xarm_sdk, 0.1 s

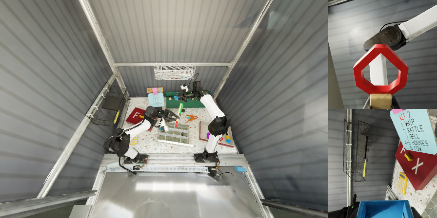R 422 -58 332, 16 94 -31, 15 -33 -93, 47. L 185 -40 363, -36 -92 14, 18 -21 -96, 18. Camera -147 49 897, 61 1 -79, -1 -100 -2
right.set_servo_cartesian([422.3, -57.9, 332.0, -108.5, -10.9, -5.9])
right.set_gripper_position(420)
left.set_servo_cartesian([185.2, -39.6, 362.7, -82.0, 13.8, 160.6])
left.set_gripper_position(161)

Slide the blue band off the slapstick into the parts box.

right.set_servo_cartesian([430.3, -63.2, 333.8, -108.5, -12.8, -7.0])
right.set_gripper_position(6)
left.set_servo_cartesian([185.0, -41.1, 349.8, -83.3, 11.2, 159.4])
left.set_gripper_position(1)
